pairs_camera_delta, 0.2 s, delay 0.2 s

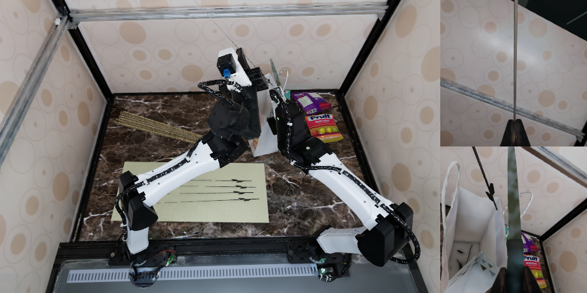R 208 -127 847, 14 -65 75, 89 -25 -38, 17. L 47 -216 622, -8 -97 21, 91 -16 -39, 1. Camera 985, 0 -53 -85

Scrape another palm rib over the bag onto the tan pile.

R: position x=-26 y=+7 z=+10 rotation rx=+0.0 ry=-0.3 rz=-0.3 grip=-17 | L: position x=+10 y=+0 z=+29 rotation rx=-0.2 ry=-0.2 rz=+0.0 grip=-1
